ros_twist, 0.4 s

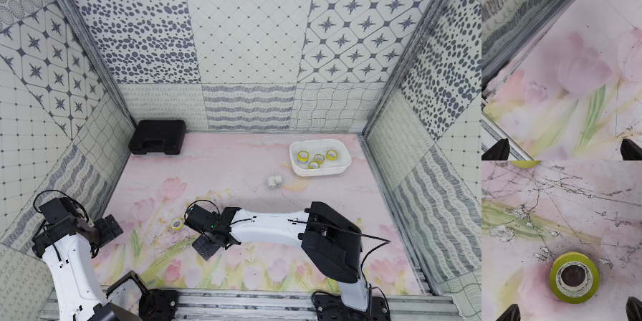R 184 116 54, 24 30 -92, 77 -63 -1, 79. L 146 443 132, 30 28 -91, 69 -73 0, 93. Camera -91 -11 805, 63 4 -77, 3 -100 -3

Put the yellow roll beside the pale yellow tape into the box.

right_twist: {linear: {x: 0.004, y: 0.005, z: -0.029}, angular: {x: 0.01, y: 0.00, z: 0.00}}
right_gripper: {position: 0.080}
left_twist: {linear: {x: 0.000, y: 0.000, z: 0.000}, angular: {x: 0.00, y: 0.00, z: 0.00}}
left_gripper: {position: 0.093}
